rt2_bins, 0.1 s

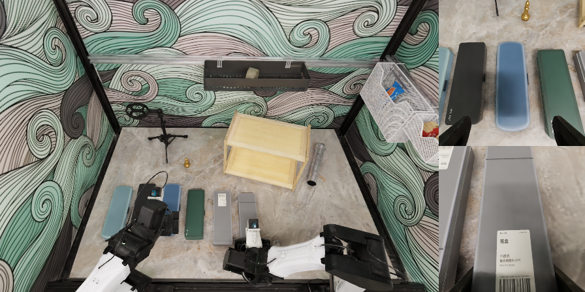R 175 -52 15, 70 0 -71, 0 -100 1, 69. L 224 253 127, 70 -1 -71, -2 -100 0, 91. Camera -121 67 899, 64 -1 -76, 0 -100 1

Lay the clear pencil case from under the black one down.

0 128 129 128 128 128 128 179 128 128 128 128 128 128 12
